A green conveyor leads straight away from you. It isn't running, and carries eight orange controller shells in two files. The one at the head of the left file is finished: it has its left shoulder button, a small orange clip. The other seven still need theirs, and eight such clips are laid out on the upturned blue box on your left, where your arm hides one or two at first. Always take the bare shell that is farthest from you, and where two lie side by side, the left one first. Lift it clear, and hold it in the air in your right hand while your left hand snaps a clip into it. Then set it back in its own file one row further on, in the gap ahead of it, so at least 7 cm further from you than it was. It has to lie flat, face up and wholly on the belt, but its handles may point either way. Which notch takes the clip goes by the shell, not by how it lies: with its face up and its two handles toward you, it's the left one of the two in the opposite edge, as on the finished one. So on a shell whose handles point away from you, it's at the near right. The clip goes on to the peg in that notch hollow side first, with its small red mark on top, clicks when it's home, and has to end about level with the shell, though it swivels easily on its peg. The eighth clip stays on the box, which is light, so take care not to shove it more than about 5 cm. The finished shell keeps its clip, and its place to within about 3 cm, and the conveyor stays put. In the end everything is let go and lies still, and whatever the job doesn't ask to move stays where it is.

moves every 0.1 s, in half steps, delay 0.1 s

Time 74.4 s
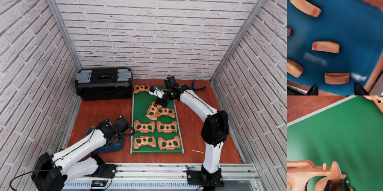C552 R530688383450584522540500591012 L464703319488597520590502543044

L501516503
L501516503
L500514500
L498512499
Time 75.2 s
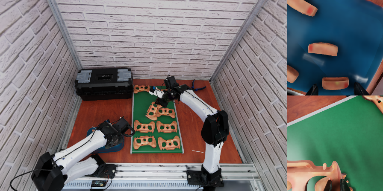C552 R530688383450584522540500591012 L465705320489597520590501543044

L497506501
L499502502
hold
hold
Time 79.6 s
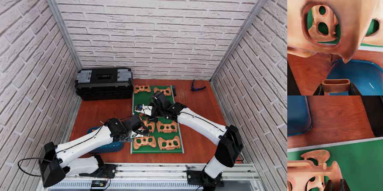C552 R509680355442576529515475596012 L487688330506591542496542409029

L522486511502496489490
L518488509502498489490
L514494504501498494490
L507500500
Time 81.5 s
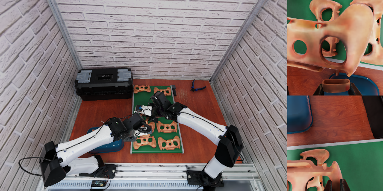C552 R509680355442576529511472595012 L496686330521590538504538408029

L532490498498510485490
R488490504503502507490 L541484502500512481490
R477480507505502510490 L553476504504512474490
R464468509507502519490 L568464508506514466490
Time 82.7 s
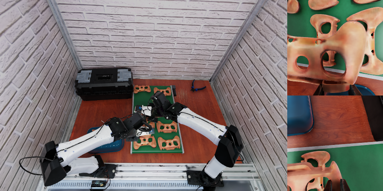C552 R508679354441575528510472595012 L500686329527589536503537407029

R437436504508500533490 L598434513513518452490
R437436504508500533490 L598434513513518452490
R437436504508500533490 L598434513513518452490
R437436504508500533490 L598434513513518452490
R437436504508500533490 L598434513513520452490
R446446504508500529490 L583444513505516461490
R455454505507500523490 L570454512500512469490
R465464504505500519490 L558464512493508477490
R472472504503500514490 L546474509489506484490
R482480503503502511490 L533484508486502489490
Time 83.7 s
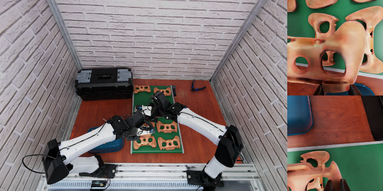C552 R508679355441575529510472595012 L500686330524591533502533406029

R489488503501502505490 L521492508484500495490
R497498501500502500490 L508502507483498501490
R506506501499502497490 L495510504480496506490
R504504500 L496508502486496503490
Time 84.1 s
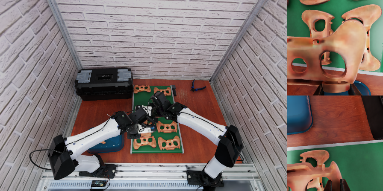C552 R509680355442576530511471595012 L500686330520595523503523403029

L495506501492498502490
L496504500496500502514
L493504500497500501513
L495504501497500501512
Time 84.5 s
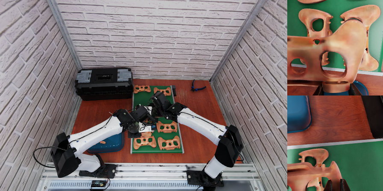C552 R509680355443576530511471595012 L500687330519596521503521402041

L493504500
L494504499
L495504497
L489502495
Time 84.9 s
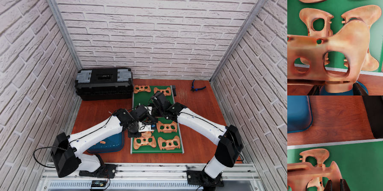C552 R509680355442576529511472595012 L500687330520596521504520402041

L483500494503500502500
R501500510499508502490 L464494490506494501500
R505502519497514501490 L448488485509488501500
R513510543495530504490 L425480485507472500500
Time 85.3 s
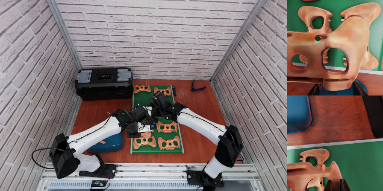C552 R509680355442576529512473595012 L497686329520595522505521402041

R521516569493546503490 L410480487504458498500
R529524599492564505490 L395492492498442496500
R537530621491578504490 L387504497491430495500
R538522633493586508490 L386518506487426494500
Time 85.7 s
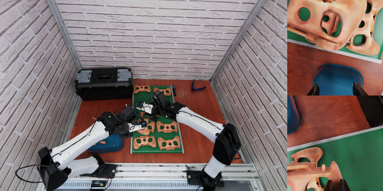C552 R513686363450579536535479592012 L483682329518594528530522407041

R536512637497590510490 L392524512485424493500
R539508636497592510490 L397530515485426491500
R540512634497592510490 L403530514486428489500
R546520624493592508490 L410532513487428487500
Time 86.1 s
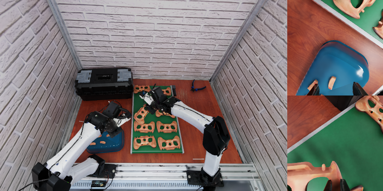C552 R516689380463579549566485574012 L467685333510595528563516424041

R551532613490594505490 L418534511488430486500
R551544594488594504490 L433540511490430485500
R551554578486594503490 L442548511490430485500
R548562555487586502490 L459550510492436486500
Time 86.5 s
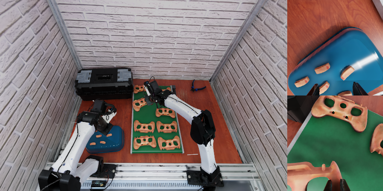C552 R520693397481580556591492541012 L453690334505597525588507454041

R545566541488578500490 L466548510494440487500
R541564525492560498490 L479536511498454492500
R538556518496546495490 L485526510500464493500
R533544511500530493490 L493516508500478496500
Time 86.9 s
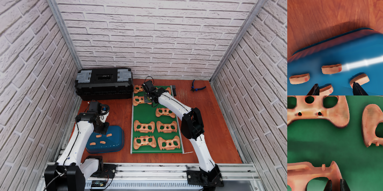C552 R523705402498585553600497508012 L447697335504597522598501481041

R527532514504520493490 L495510504501486498500
R521520515506512494490 L497508501500492500500
R521520515505510491490 L498508499
R519514514505508491490 L499510497
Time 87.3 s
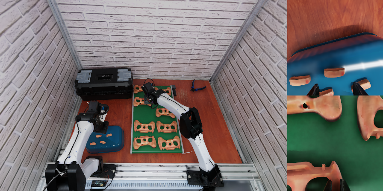C552 R524708402501585552600497502012 L447697336504597523599500486041

R518510516505508491490 L499510497
R517510515505506491490 L499508497
R517510515505506491490 L498504499
R517510515505506491490
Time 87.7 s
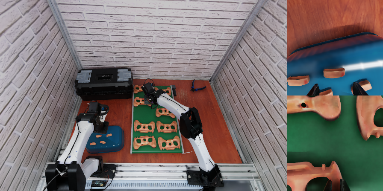C552 R524708402502585553600497501012 L447699336504597523599499488041

R515510514504506493490
R510504511503504495490
R506500509
R504500505
